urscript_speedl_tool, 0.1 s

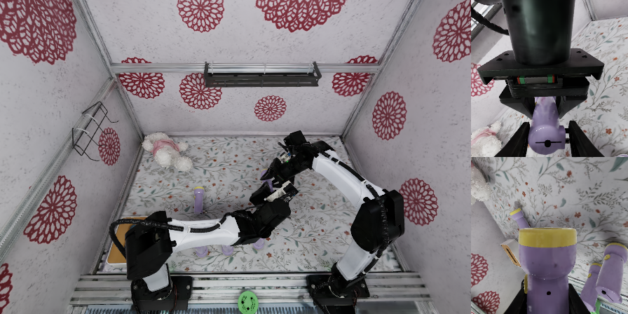R 120 688 453, -63 78 3, 72 59 -36, 36. L 122 663 404, 26 31 92, 69 61 -40, 45. Camera 888, 0 77 64, 100 0 0

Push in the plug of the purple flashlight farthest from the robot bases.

speedl(in_tool([-0.001, -0.004, -0.001, 0.00, 0.00, 0.00]), a=5) # right
rq_move(255) # right
speedl(in_tool([0.001, 0.005, -0.005, 0.00, 0.00, 0.00]), a=5) # left
rq_move(255) # left
